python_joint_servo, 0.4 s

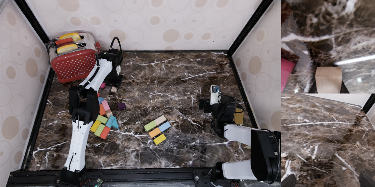R joints -4 88 22 37 3 -11, 376 -343 63, 86 -12 -49, -3 -98 19, 93. L joints -16 147 133 -76 0 -3, 478 172 18, 1 0 -100, -22 -97 0, 28. Camera -13 44 836, 48 -2 -88, -2 -100 1
right.servo_j([-0.063, 1.537, 0.391, 0.638, 0.049, -0.190])
right.gripper.move(0.093)
left.servo_j([-0.272, 2.568, 2.329, -1.323, -0.003, -0.046])
left.gripper.move(0.028)

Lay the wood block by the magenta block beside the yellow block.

left.servo_j([-0.270, 2.547, 2.343, -1.338, 0.000, -0.043])
left.gripper.move(0.017)
